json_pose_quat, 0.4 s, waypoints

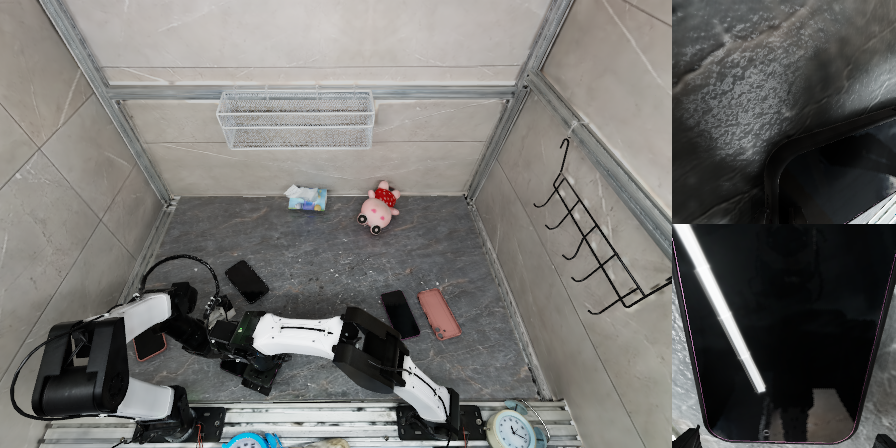R 114 101 30, -1 -2 -100, 94 -34 0, 79. L 159 237 17, -17 -49 -85, -28 -80 52, 12. Camera -117 -57 888, 64 -1 -77, -1 -100 0
{"right": {"position": [0.114, 0.101, 0.030], "rotation": [0.007, 0.820, 0.573, -0.008], "gripper": 0.079}, "left": {"position": [0.159, 0.237, 0.017], "rotation": [0.268, 0.949, -0.161, -0.043], "gripper": 0.012}}

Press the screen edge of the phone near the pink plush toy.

{"right": {"rotation": [0.006, 0.820, 0.573, -0.008], "gripper": 0.080}, "left": {"position": [0.164, 0.241, -0.003], "rotation": [0.243, 0.953, -0.178, -0.028], "gripper": 0.000}}
